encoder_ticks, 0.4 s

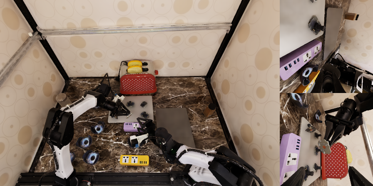R joints 47 67 14 42 4 -75, 250 -59 152, 72 66 -20, 31 -5 95, 75. L joints -24 117 87 -43 60 -29, 342 10 130, -20 -85 -49, 7 -51 86, 15. Camera -110 -72 903, 61 0 -79, -4 -100 -3
2588,2813,2203,2525,2094,1189,75,1771,3380,3036,1563,2725,1714,15

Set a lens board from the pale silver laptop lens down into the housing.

2649,2960,2226,2700,2188,1046,75,1799,3379,2961,1572,2915,1603,0
